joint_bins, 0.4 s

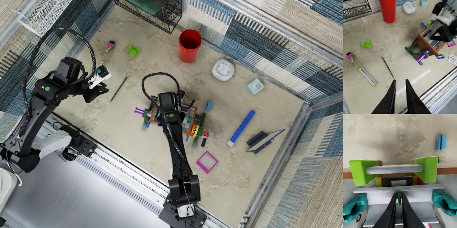R joints 42 113 95 -59 9 31, 336 -35 110, 26 4 -97, 17 -98 1, 14. L joints 3 64 69 -65 25 24, 262 248 243, 47 -39 -79, -50 -86 12, 19. Camera 163 -126 1189, 16 9 -98, 53 -85 0

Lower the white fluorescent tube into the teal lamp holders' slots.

129 128 128 128 128 129 35 128 128 128 128 128 128 51
